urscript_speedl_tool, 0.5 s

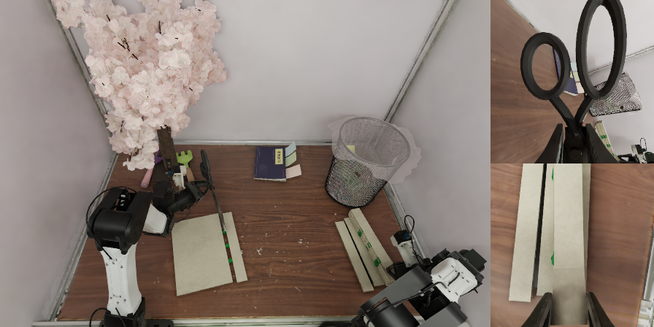R 466 816 310, -12 87 48, 97 0 24, 32. L -113 791 597, 72 13 68, 38 -90 -23, 22. Camera 888, 2 75 66, 100 -2 0

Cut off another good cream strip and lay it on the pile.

speedl(in_tool([0.000, 0.000, 0.000, 0.00, 0.01, 0.00]), a=5) # right
rq_move(123) # right
speedl(in_tool([0.001, 0.001, 0.000, 0.00, 0.00, 0.00]), a=5) # left
rq_move(255) # left
